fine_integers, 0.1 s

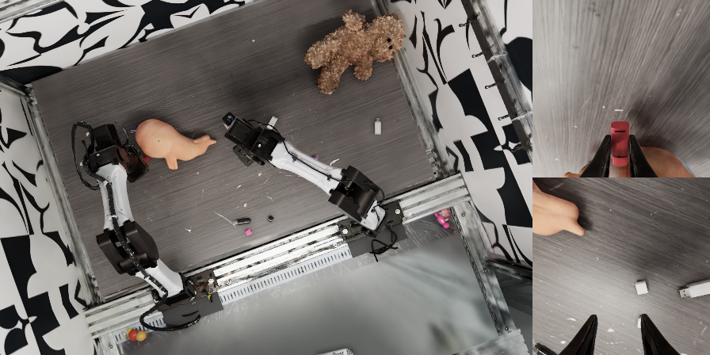R 339 -25 78, 17 19 -97, 39 -91 -11, 41. L 410 298 41, 2 -10 -99, 96 29 -1, 17. Camera 172 -28 1389, 5 -1 -100, -34 -94 0
33873,-2548,7803,-29110,-5706,-3139,4109,40998,29763,4084,18295,24610,-1118,1662

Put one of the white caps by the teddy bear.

29742,-7548,4363,-30976,-5665,337,4142,41710,30968,4365,17612,25516,-725,1006
